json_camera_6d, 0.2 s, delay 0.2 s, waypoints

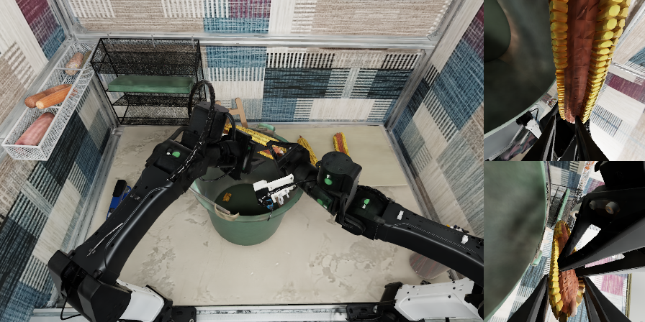R 78 -24 704, -61 -55 57, -26 -54 -80, 47. L 46 -18 694, 75 -2 66, 24 -93 -30, 26. Camera 885, 1 -62 -79
{"right": {"position": [0.078, -0.024, 0.704], "rotation": [-0.750, 0.637, -0.181, -0.262, -0.536, -0.802], "gripper": 0.047}, "left": {"position": [0.046, -0.018, 0.694], "rotation": [-0.617, -0.379, 0.690, 0.236, -0.925, -0.298], "gripper": 0.026}}

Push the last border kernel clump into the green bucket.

{"right": {"position": [0.086, -0.029, 0.706], "rotation": [-0.777, 0.609, -0.160, -0.265, -0.547, -0.794], "gripper": 0.003}, "left": {"position": [0.042, -0.017, 0.677], "rotation": [-0.585, -0.426, 0.690, 0.099, -0.882, -0.461], "gripper": 0.010}}
